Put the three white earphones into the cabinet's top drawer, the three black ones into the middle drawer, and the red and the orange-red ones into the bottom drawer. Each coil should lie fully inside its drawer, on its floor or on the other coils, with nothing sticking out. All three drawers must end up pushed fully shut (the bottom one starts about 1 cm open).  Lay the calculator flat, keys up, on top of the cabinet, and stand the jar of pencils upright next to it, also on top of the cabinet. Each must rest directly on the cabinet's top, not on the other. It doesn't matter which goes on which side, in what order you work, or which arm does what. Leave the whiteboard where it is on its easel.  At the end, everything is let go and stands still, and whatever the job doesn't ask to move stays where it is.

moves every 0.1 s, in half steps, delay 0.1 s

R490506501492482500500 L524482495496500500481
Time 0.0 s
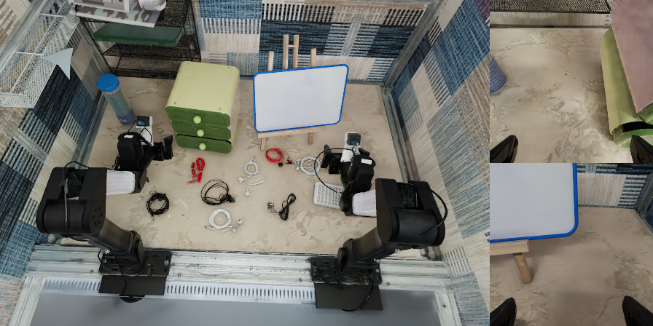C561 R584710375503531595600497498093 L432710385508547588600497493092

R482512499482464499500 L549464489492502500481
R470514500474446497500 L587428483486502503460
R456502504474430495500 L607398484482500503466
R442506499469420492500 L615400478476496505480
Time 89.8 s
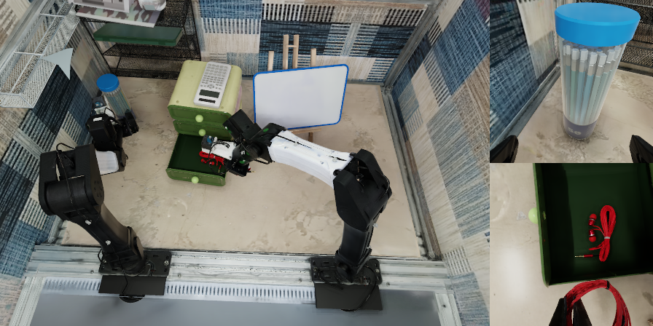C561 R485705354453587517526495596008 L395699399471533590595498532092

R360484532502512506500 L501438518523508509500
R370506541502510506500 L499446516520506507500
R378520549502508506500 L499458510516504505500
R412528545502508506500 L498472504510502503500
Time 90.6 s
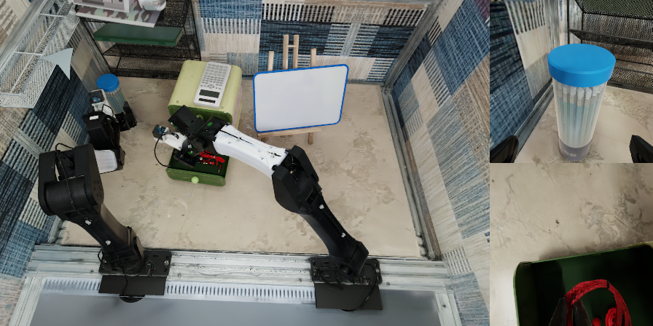C561 R453712365449584520530495595008 L396692402474523594596498527092

R494480502
R494480504504502504500
R494482504
R494484502
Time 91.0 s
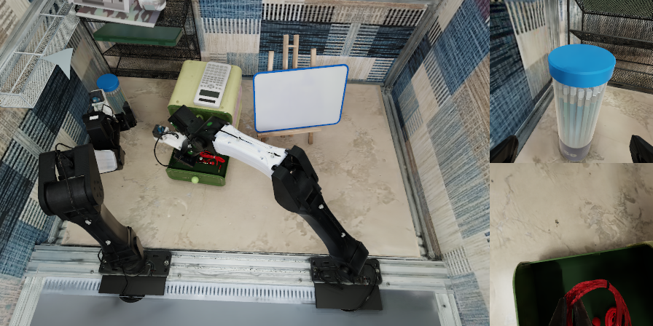C561 R453711365450584520531495595008 L396692402474523594596498527092

R494484502
R494484502
R496486502
R496488502
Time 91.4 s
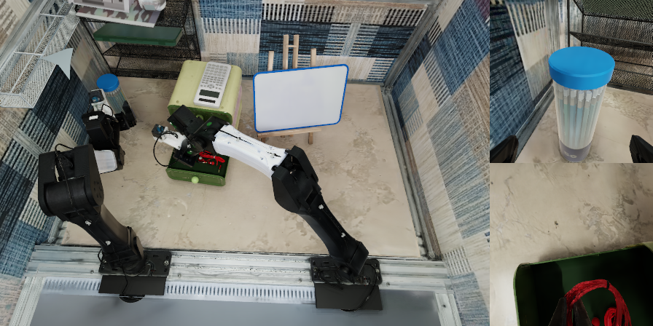C561 R453711365449584521531495595008 L396691402474522594596498527092

R498490502
R498490502
R498490502
R498490502
R498492500
R500492500
R500492500
R500494500
R502494500
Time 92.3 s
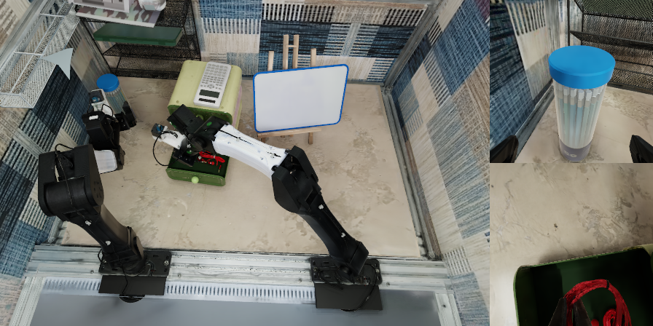C561 R452710365449583522531494595008 L396691402474523594596498527092

R502494500
R502494498
R502494500
R502496500
hold
R502504498
R502504498
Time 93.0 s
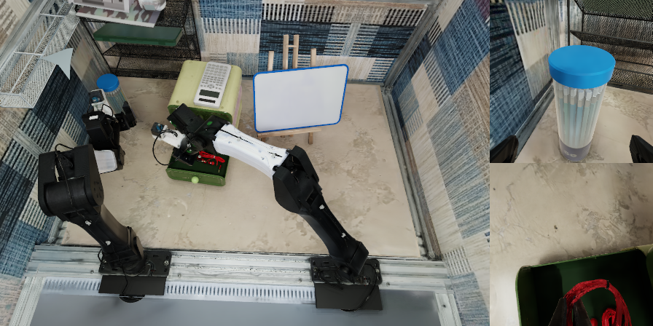C561 R452709365448583522531494595008 L396691402474523594596498527092

R502506498
R502524502498498498505 L501502516
R504544506496496496500 L500502530
R506562508492494494500 L499504548500502500500
R507578512490492493500 L497508562
R507592512490490493500 L494518568
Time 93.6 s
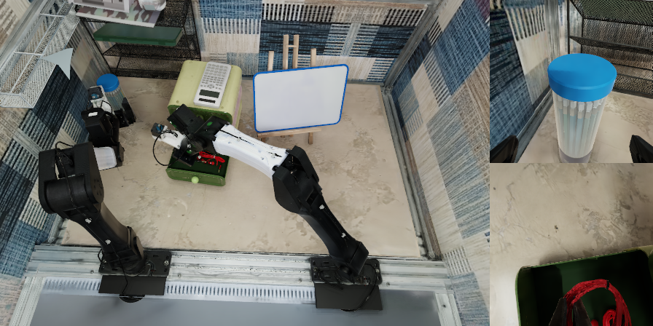C561 R452709365447582521530495595008 L394690407474521594596498527092

R509604514487490491500 L492520573
R509604512487490491500 L492518565
R506600508487490491500 L495518554
R504582504490492493500 L496520542
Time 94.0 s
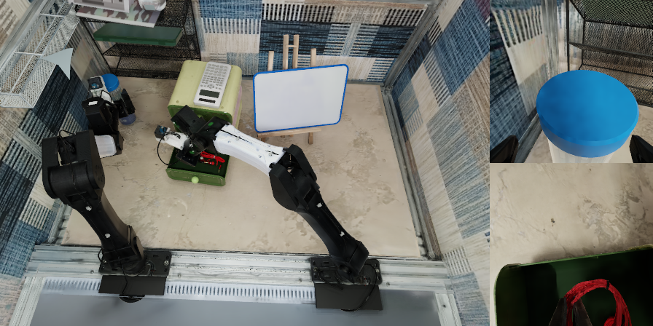C561 R453717367449584517528497596008 L392690416474521594596498527092

R502564502492494494500 L498522540
R498550502494494496516 L500522530496502498495
R498544502496496496516 L503520522496502498495
R498546502496496496510 L507520514496502498490
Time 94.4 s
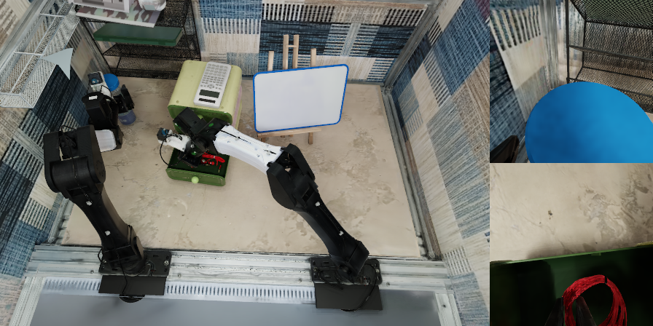C561 R454720368449585516527498596017 L391691419474521594596498527089

R500548502494496496500 L509516514498502498490
R510530497494496494500 L507516514498502500490
R520502493496498496500 L507516514498502500490
R520460491500502498518 L505514512498502500490
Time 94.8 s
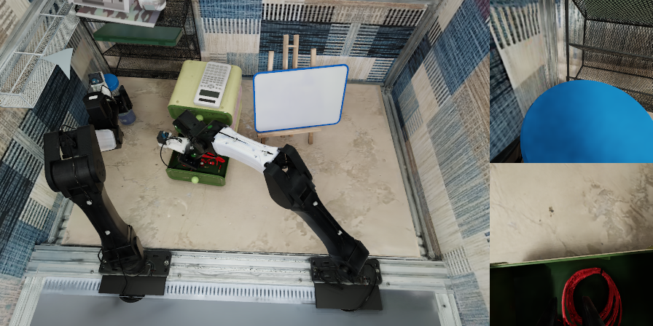C561 R453724367450586514525499597022 L391692420474522594596498527073

R517432489502506502518 L504510508498500500490
R505390490504520506512 L502504504500500500490
R496356492507534510500 L498500500500498500490
R499342478507554514500 L498484500500498500490
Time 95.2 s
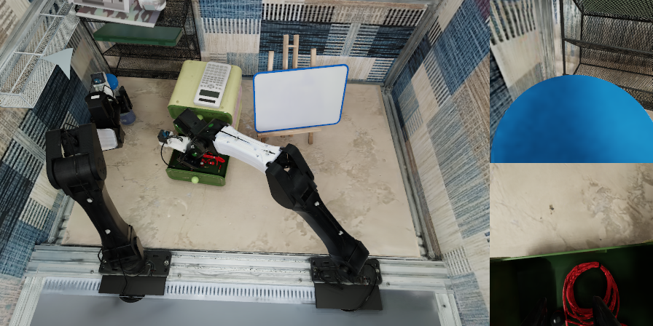C561 R454718367451585516530499595042 L392693421475523594596498526064

R508340462509570518500 L498466498500498500495
R539372438509580520500 L520446491504500500495
R559406435511588521500 L543424482508502502495
R569456438515592521500 L584400467514504503505
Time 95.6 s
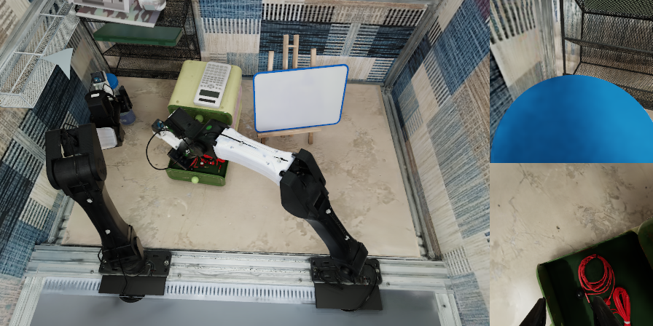C561 R456701356453582533556499583042 L393693420474526593596499527064

R565484446521596525500 L618376456524508505500
R554518453525598525500 L626344451532512504500
R544534456529598526500 L613320450536514504500
R522546471533598526500 L587302451536516502500
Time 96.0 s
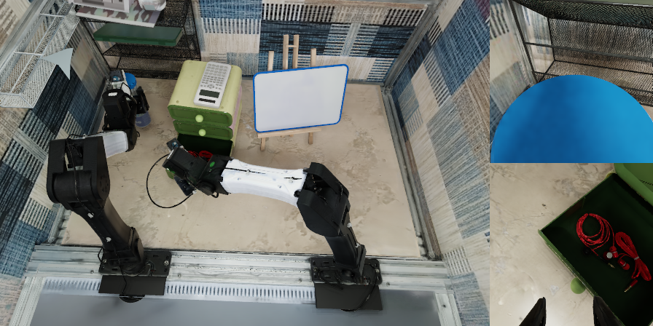C561 R464707342468577554583496555042 L415682415483524596599500517064

R511562481535596524500 L571298452532518500500
R504570496531582518500 L558298461526522501500
R504566504529568510500 L557292473522530499500
R515522513525548509500 L571288486518538499500
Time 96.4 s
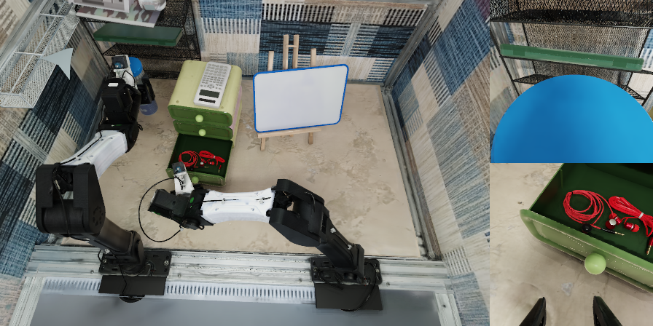C561 R461722336485569571597498523042 L424659410491518598600499509064

R517484517520532507500 L588292491516544499500
R523470515516520503500 L618326504510544499500
R521472511514514499500 L641364512504544502500
R520478507514510497500 L650422524496536502500
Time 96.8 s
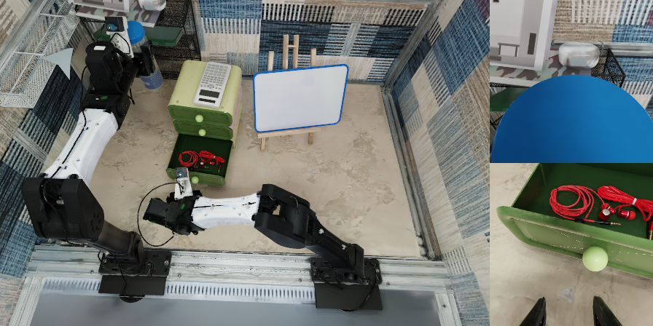C561 R460723337489566575599502512042 L439631413510513599599497490064

R520480507512508495500 L646468528490528505500
R516482505510506497500 L611486518490518505500
R512484501508504498500 L579478512496508502500
R508486500 L532454500506502500500
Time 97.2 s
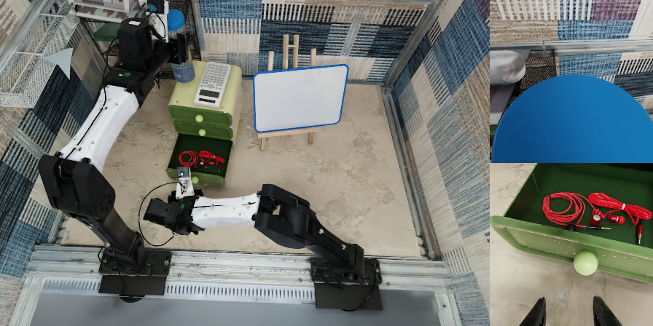C561 R462721339493563578600500509042 L463635418525525593597498474064

R504490498 L508444494512498497500
R502492498 L494444492516496497500
R502494500 L494444492516498495500
R502494500 L492442492516498495500
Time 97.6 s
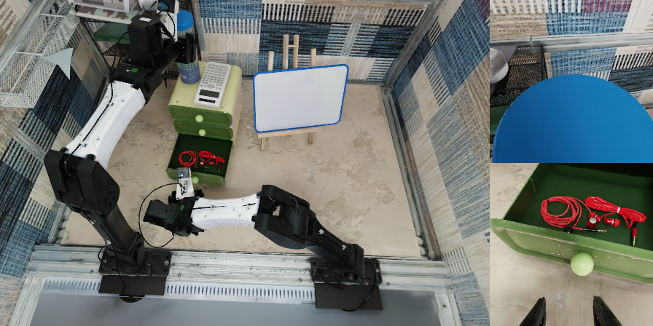C561 R463721338494562579600499509042 L464635418525527593597498475064

R502494500 L492444492516498495500
R500496500 L496444492516498495500
L498446492516500495500
L498450492514500495500
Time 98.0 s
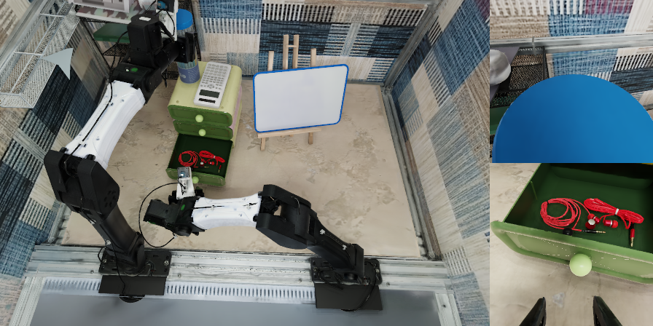C561 R463720338494561579600500509042 L464634418524526593597499476064

L498456492514500495500
L500464492512500497500
L500472492508500498500
L500484494
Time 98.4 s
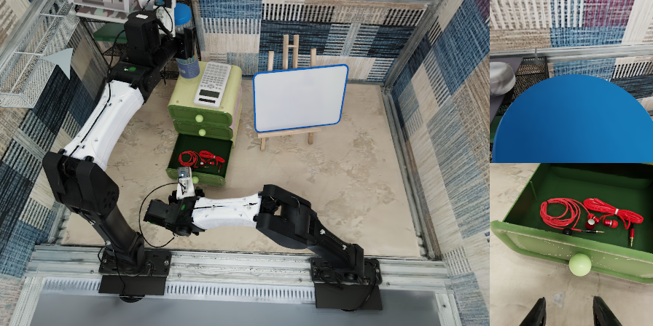C561 R463720338494561579600499509042 L463629418524521595597499476064

hold
L500506502
L500508502
L500508502
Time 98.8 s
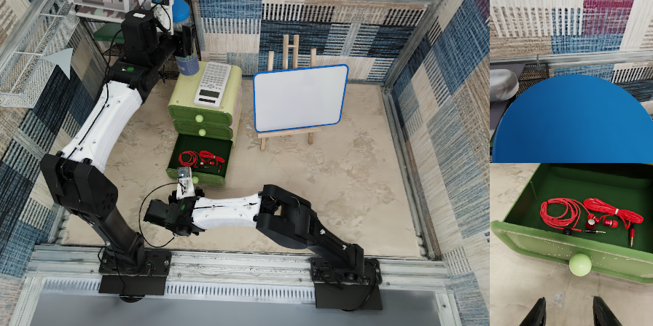C561 R463720338493561579600500509042 L463627417524520595597498476064

L500508502
L500508502
L500508502
L500508502
L500508502
L502508502
L502508502
L500508502
R503514516502502500500 L504522502498502500490
R508526532506504500500 L508538504
R511532547510508499500 L508550504
R515534559514510497500 L508556504
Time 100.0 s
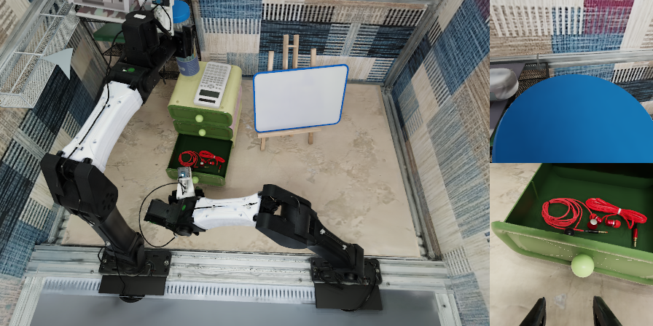C561 R463721340493561579600501508042 L463631418524521595597498476064

R514528567516512497500 L504544500
R516530569520514495500 L504526500
R518530581522516493500 L504516498
R519524595526518491500 L502514496
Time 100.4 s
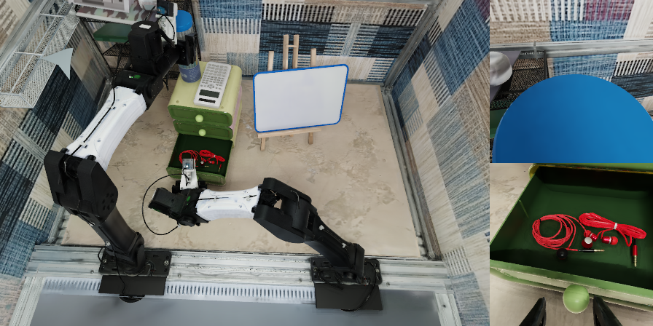C561 R464722350496556583600503503042 L464635419524520595597498476064

R520518611528520492500 L502514494
R519508619530522494500 L502516494
R516500617532522496500 L502514494498502502514
R514498615532522494500 L502514494498502502508
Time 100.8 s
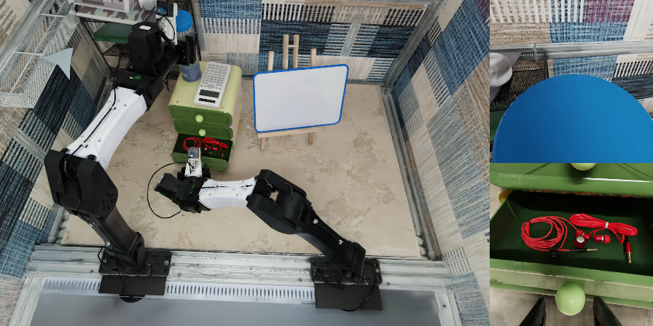C561 R468724367504547588600501495042 L464635419524519595597498476066

R511498598528520494500 L502516494496502502526
R511500584524518495500 L502536498490502503519
R509502562518512495500 L499548490484502505512
R509506548514510495500 L497544478484500505500
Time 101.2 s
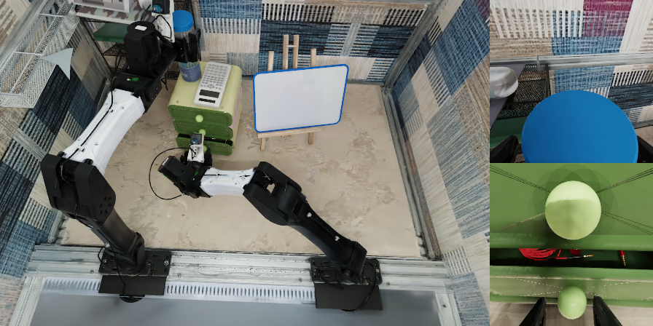C561 R470723380511538592599501487042 L463632417524515596597498476092

R506508540510506495500 L490526458488500505500
R504512538508506498500 L485504441494500502500
R504514528506504498500 L482494429
R503516522506504498500 L482498423
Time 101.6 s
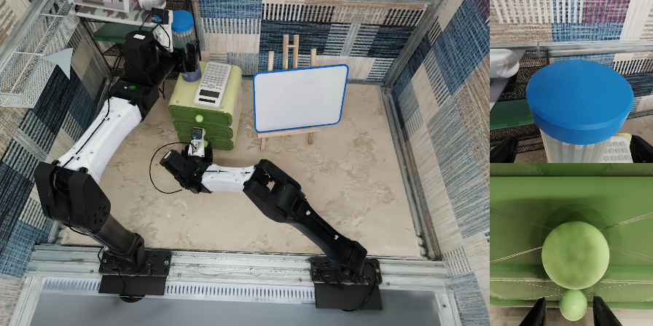C561 R470722384512536593599501487042 L461633409524517596597498476092

R503518516504504498500 L472508419492500502500
R503518514504506500500 L463516416490498503500
R499516490504506500500 L439518403488496503500
R496514466504506500500 L418516392488494503500
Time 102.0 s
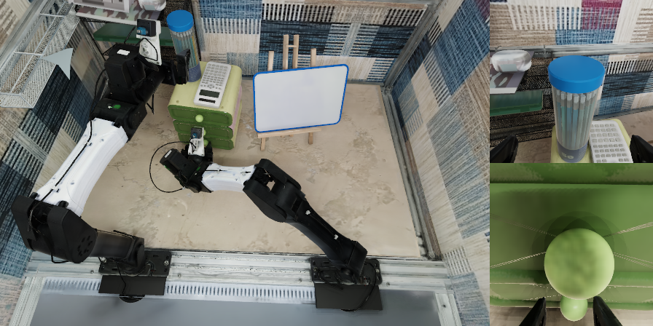C561 R470722384512535593599499487042 L456631394524515596597498476092

R493494446500504500500 L400522393488492505500
R490476428496504500500 L402528397488494503500
R495426438 L430544422486498505500
R504372462 L453556442482502503500
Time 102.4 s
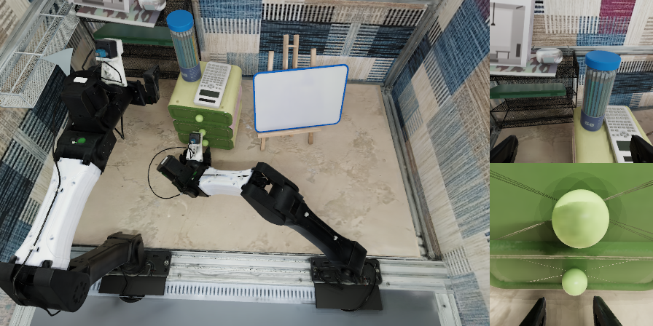C561 R469723378513537592599498487042 L440628378517512598599498484092

R510342491506506506500 L485556475482506503500
R512342505512506507500 L498550494482508503500
R514394503510506503500 L504538504484506503500
R516450501506506496500 L502532506486504503500
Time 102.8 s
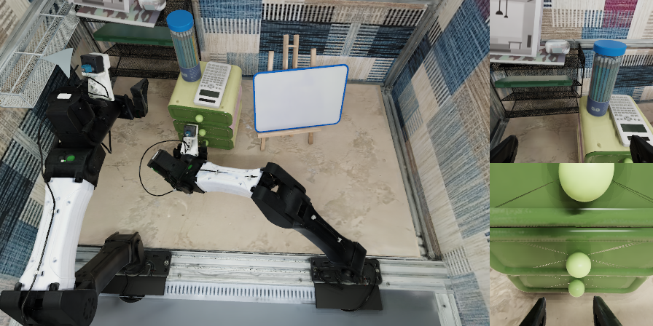C561 R468703376512536593599503486042 L436631372518515597598498483092

R514482499502504492500 L498530506488502503500
R512488499502504494500 L498528506488502503500
R510486499504504496500 L498524506490502501500
R508484500 L500518504492500500500
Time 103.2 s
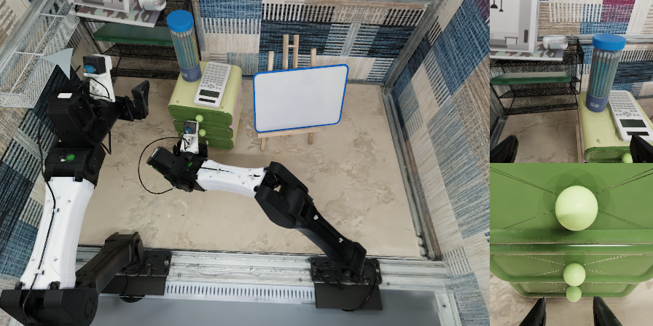C561 R469703375513536593599501486042 L436633372518518597598498482092

R506486500 L500508502
R504486500
R500488500
R500490500 L500496500
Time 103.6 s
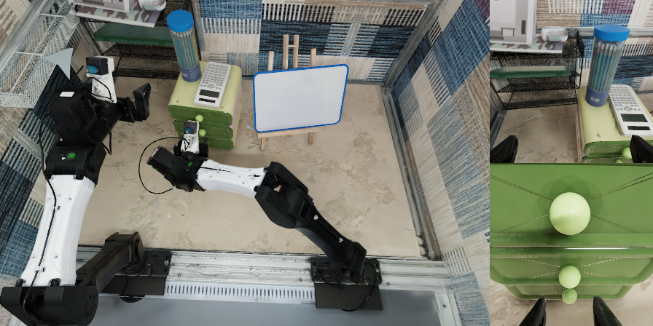C561 R470702376515534593599499484042 L436635373519521596598498482092

R498492500 L500496500
R498496500 L500496500
R498496500 L500496500
R498496500 L500496500
R498496500 L500496500
R498496500 L498496500
R498496500 L498496500
R498496500 L500496500
L500496500
L500496500
L500496500
L500496500
L500496500
L500496500
L502496500
R501510514 L500496500
R504524528 L500496500
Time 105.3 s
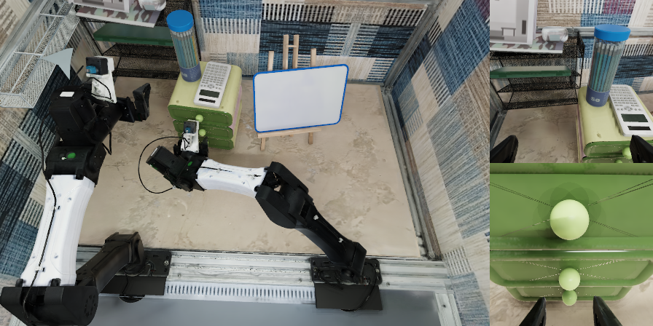C561 R470701376515534593599499484042 L436635373518521596598498482092

R506530538 L498496500
R508540544
R508546540496498496500
R502550532494496494500
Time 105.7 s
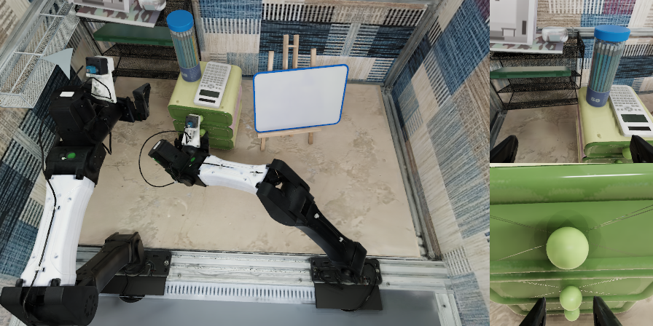C561 R471699382516531594598503482042 L436635373518521596598498482092

R499554526492494492500
R495554524492494492500
R495556518492496494500
R497556516494496494500
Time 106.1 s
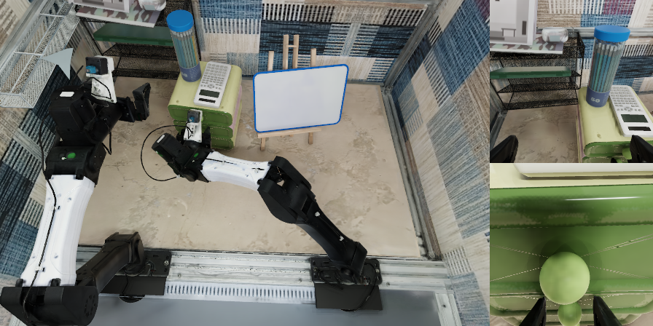C561 R471698384514532594599502484042 L436635373518520596598498482092

R499556516494498494500
R501558516494498494500
R498556494494500496500
R494556472494500496500
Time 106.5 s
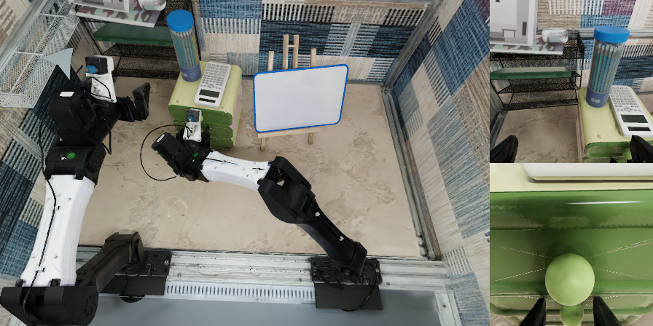C561 R470698384514532594599502485042 L436635373518520596598498482092

R503550448494496496500
R516546427494492492500
R558524421494482492508
R588474431500476500508
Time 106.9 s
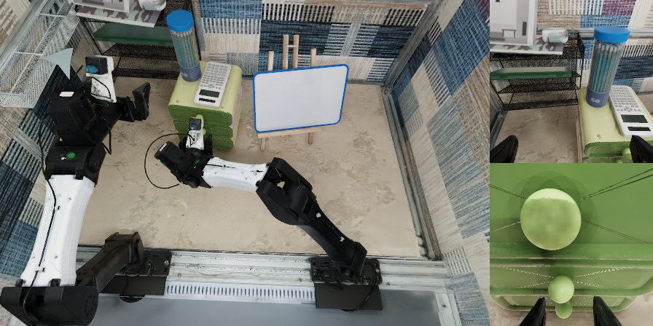C561 R475707376513535593599494488045 L436635373518520596598498482092

R616436464505472510532
R618422492507470518528
R613442508507468516530
R607470508502466508516
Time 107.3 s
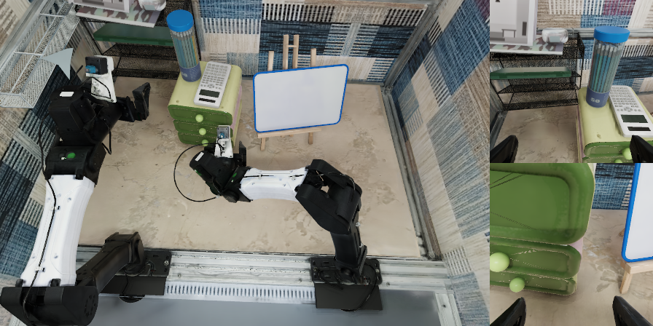C561 R499697371503535594600498498084 L436635373518520596598498482092

R574492498502466504509
R548502491500468502500
R509504489500474502500
R493508490500480502500
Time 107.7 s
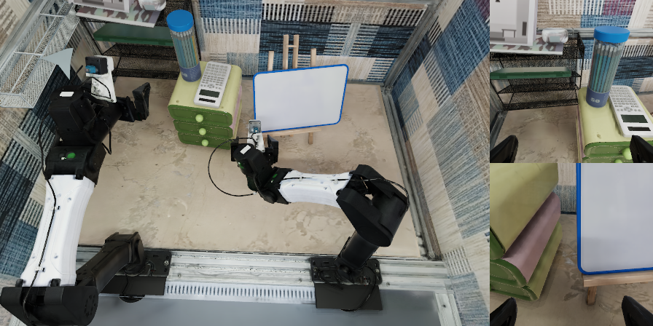C561 R512695372493534594600499508092 L436635373518520596598498482092

R486510493500486502500
R491514490498490500500
R493514490498492500500
R495516490496494500500
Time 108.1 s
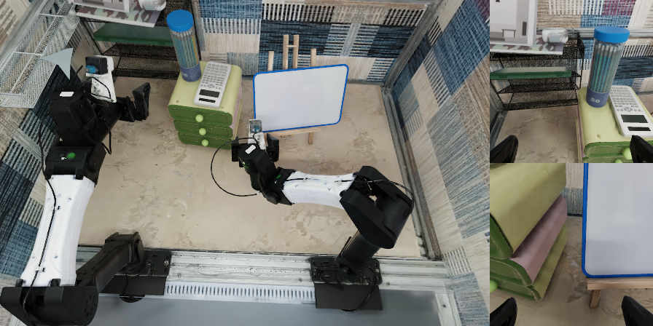C561 R511695373489533594599499512092 L436635373518520596598498482092

R498514492
R498508494
R500504496
hold
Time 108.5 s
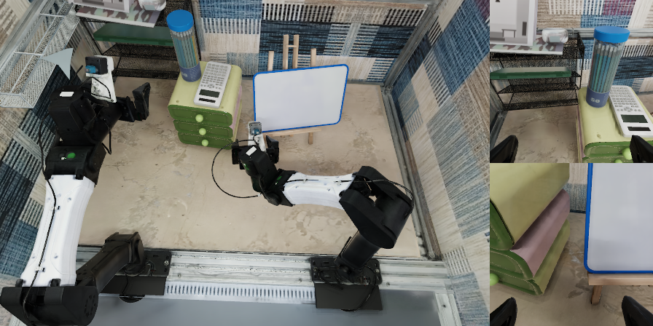C561 R511696372487535593599499514092 L436635373518520596598498482092

hold
hold
hold
hold
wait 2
